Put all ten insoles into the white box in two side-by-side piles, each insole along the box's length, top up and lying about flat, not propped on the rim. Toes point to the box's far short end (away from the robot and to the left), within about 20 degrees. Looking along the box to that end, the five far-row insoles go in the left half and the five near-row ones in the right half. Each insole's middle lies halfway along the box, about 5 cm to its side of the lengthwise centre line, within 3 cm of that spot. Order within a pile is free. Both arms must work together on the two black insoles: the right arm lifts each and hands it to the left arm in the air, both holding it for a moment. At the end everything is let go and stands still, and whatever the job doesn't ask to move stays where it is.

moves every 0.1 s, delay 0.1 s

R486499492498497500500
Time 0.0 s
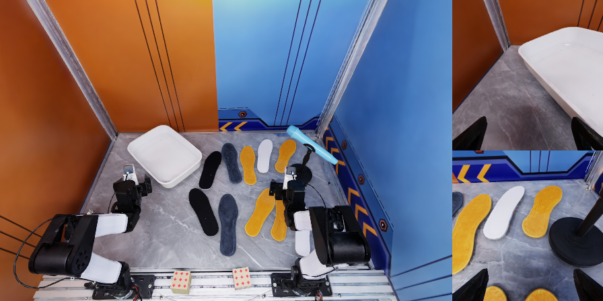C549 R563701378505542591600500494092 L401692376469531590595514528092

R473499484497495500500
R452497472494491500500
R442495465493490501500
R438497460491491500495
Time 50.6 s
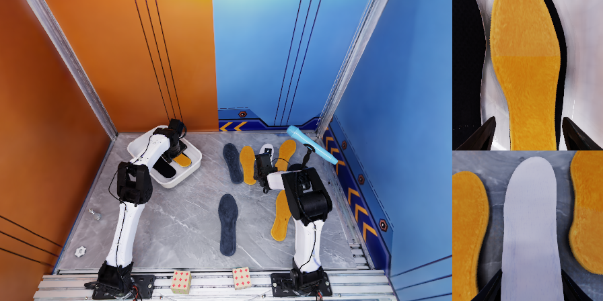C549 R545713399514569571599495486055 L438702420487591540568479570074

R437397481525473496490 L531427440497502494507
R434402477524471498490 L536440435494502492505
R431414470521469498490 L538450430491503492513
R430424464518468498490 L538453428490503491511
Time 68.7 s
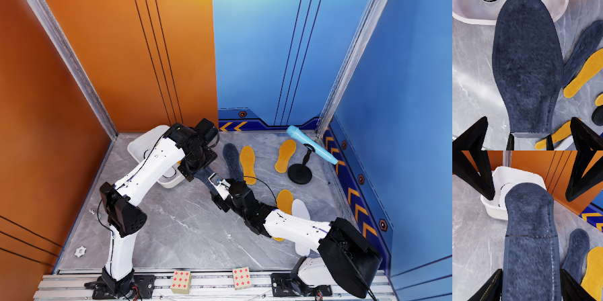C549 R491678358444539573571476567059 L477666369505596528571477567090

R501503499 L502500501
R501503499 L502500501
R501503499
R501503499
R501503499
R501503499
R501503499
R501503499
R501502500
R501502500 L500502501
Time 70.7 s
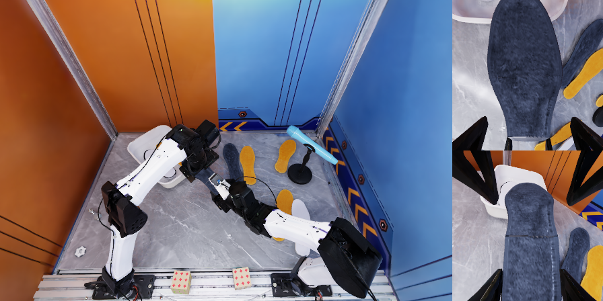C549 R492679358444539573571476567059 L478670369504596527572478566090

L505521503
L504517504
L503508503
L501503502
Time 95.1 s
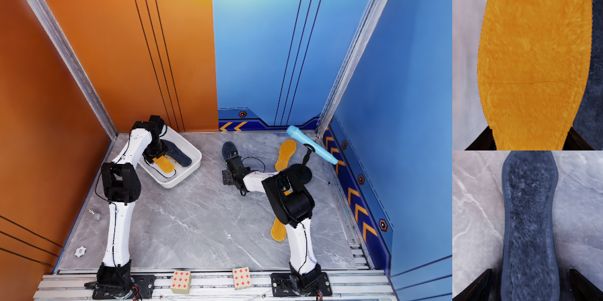C549 R510716399489573568599500515082 L417706410484597516569499572062

R500507505 L500523501
R500506502 L502511503
R501506500 L502505503
R501506499 L502505501
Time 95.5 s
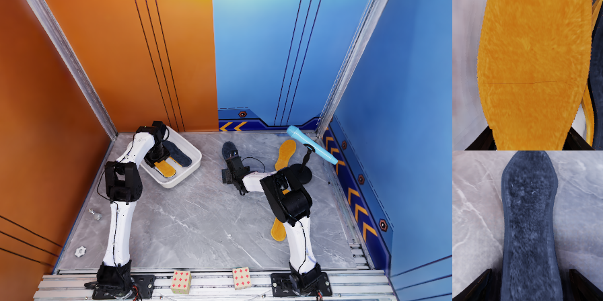C549 R509716401489570570599501514082 L416711411483597516569500572062

R501506499 L502505499
R501506499 L502505498
R501506498 L502504498
R501506497 L501501499
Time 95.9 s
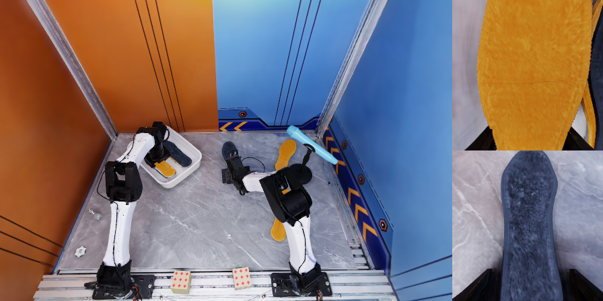C549 R509716401489570571599501514082 L416712411483597516569501572062

R501506497
R502506497
R502506497
R502506496
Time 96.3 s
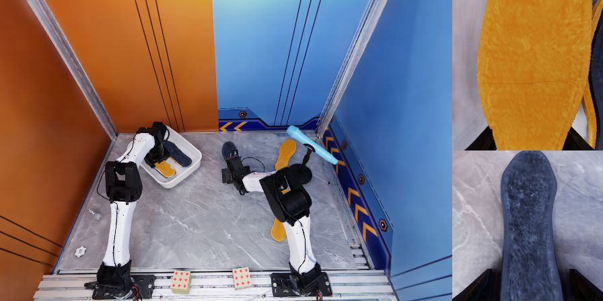C549 R509716401490569571599501514082 L416712411483597516569500572062

R502506496
R502506496498499499460 L500500499500500500514
R502506496498500499460 L500500499500500500510
R502506496498499499477 L501500500500500500508
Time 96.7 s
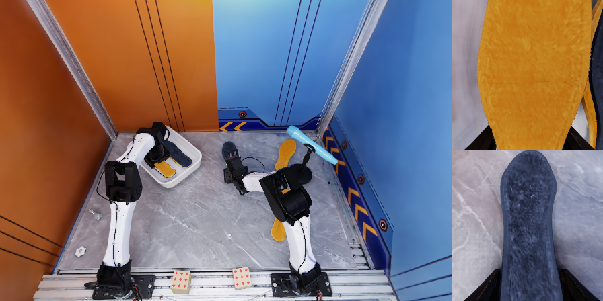C549 R509716402490569572599501513060 L416712410482597516569501572072

R501506495497499499482 L502498501
R502506496497499499482 L502497502
R501506495497499499482 L502497502
R501494496503499500490 L505481499
R501482496508499500490 L508465496502500499500
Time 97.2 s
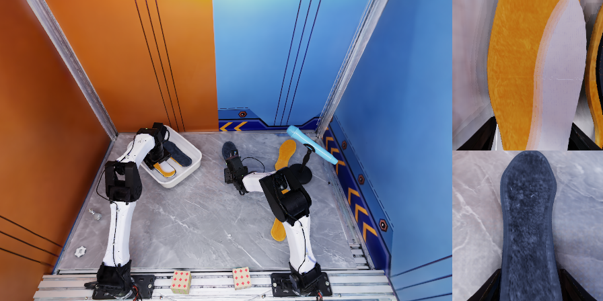C549 R509716402490569572599501513060 L416712410482597516569501572072

R501465497516499501490 L515445490503500498500
R502448499522500502490 L520432483504500498500
R499433503527500503490 L533425473505500495505
R495416510533500506490 L544422466506499493505
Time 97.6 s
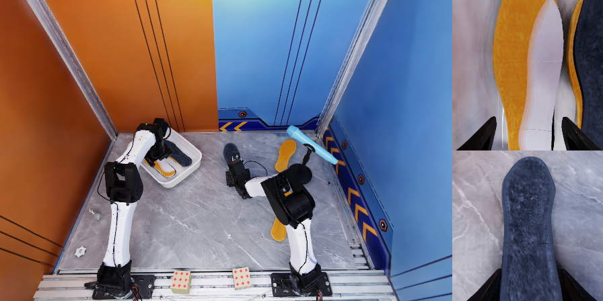C549 R512715397491564576599497514060 L421700408483597517571500570073

R491401517539500508490 L556432459506500490508
R488388522543500511490 L563447452503500489505
R488390522542500512490 L565460449501499488513
R490396519539500511490 L564463451501499488511
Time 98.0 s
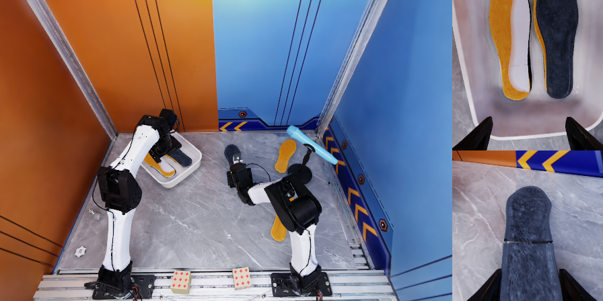C549 R512703398489548587599495515060 L441680396491596525574489567084

R492413515531500510490 L562463451501498488507
R492425511525500510490 L561461451501498488500
R492433509521500509490 L559465447501497489500
R493437508519501509490 L557469445500497490500
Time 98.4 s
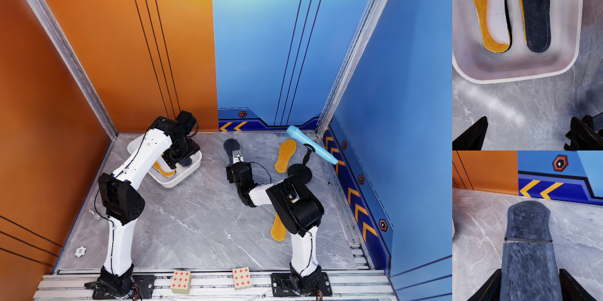C549 R512697399488537592599494515060 L462672382500596527575482564090

R493439507518501509490 L545475451501496492500
R493439507518500509490 L532482458500495494500
R494443507517500509490 L514489474499494496500
R496455507514500508490 L501493487499493498500
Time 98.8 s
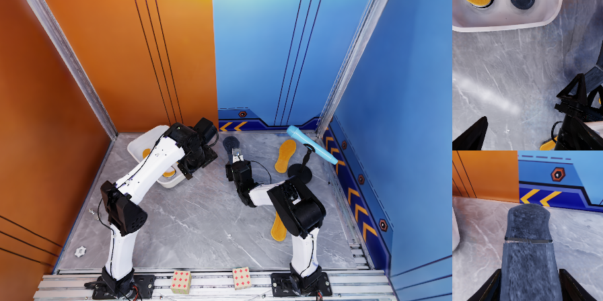C549 R511689400487530595599497514060 L478666369506596528575477562090

R497472505510500506490 L494495494499494499500
R498486504505500503490 L494494495500496499500
R498494502 L494494496500497499500
R499498501 L494494496
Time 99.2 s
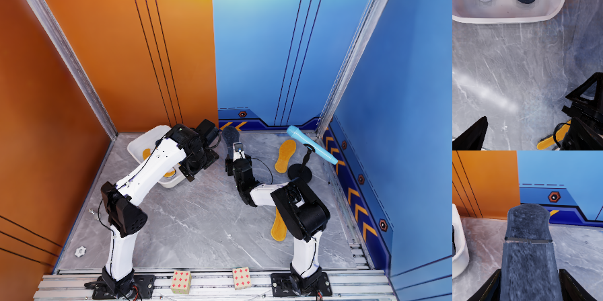C549 R510682401486522597599500514060 L478667369506596528573477564090

R499498501 L495493497
L496494497
L497497499
L498500500
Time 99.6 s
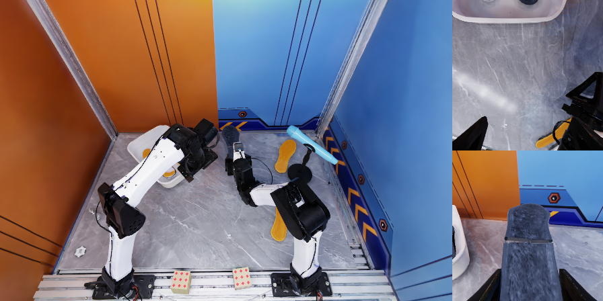C549 R510682401486521597599500514060 L477664368506596529572476565090

L499502501
L499502501
L500502501
R499502500 L500502501
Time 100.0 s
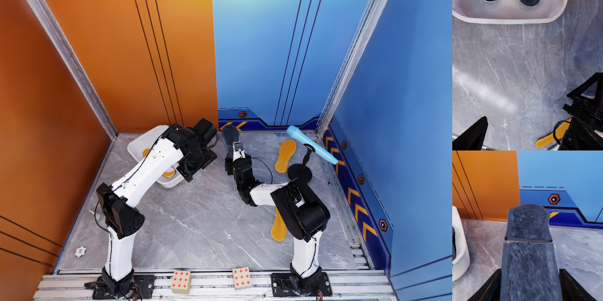C549 R510681401486521597599500514060 L476665368506596528571476566090

R500502500 L501502500
R500502500 L501502500
R500503500
R500503500
R500503500
R494495488500495498490
R489486476500490496490
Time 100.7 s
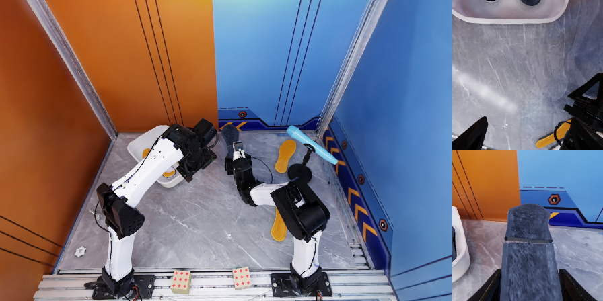C549 R510681401486521597599500514060 L476665368506596528571476566090

R479478455501482493490
R473473440502476491490
R468484431502472488490
R467498429502470486490
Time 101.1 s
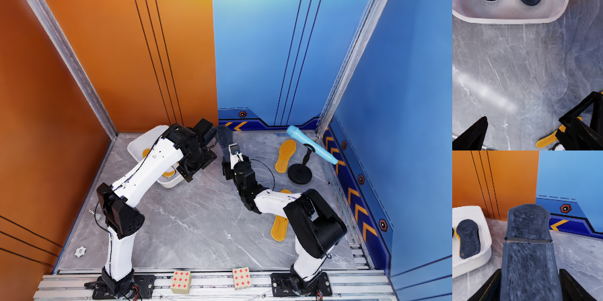C549 R503669386469516594594494533060 L476665368506596528571476566090

R468518430502470485490
R469530431502470485490
R474532443502475488490
R479524455504479492490
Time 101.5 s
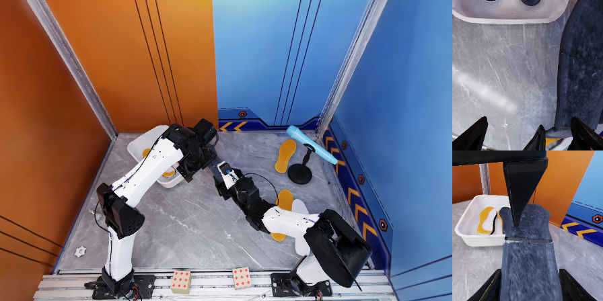C549 R493675364445522581579481559060 L476665368506596528571476566090

R488510474504487497490
R495501487504493499490
R498497494503497501490
R500497495502498501490
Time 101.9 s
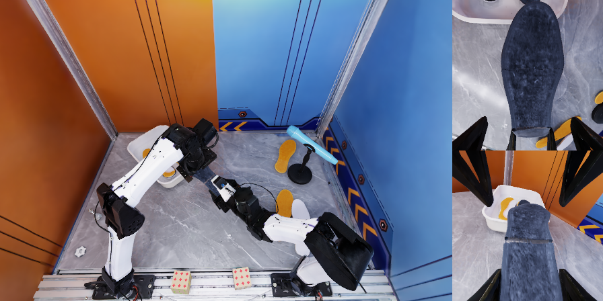C549 R491677359439522576572476565060 L476665368506596528571476566090

R500500496
R500501496
R501502496
R501502497
